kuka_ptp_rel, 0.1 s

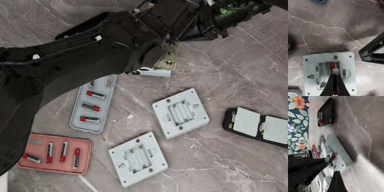R joints 16 134 98 -46 -58 -2, 403 -44 56, -17 83 -53, 27 -48 -84, 0. L joints -43 117 82 -31 -14 -30, 367 12 52, 44 -8 -89, -19 -98 0, 9. Camera 11 13 723, 35 3 -94, 1 -100 -3

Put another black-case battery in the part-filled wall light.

L: PTP_REL {A1 -0.30, A2 0.17, A3 -0.32, A4 0.63, A5 -0.40, A6 -1.02}
L: GRIP(2.9)
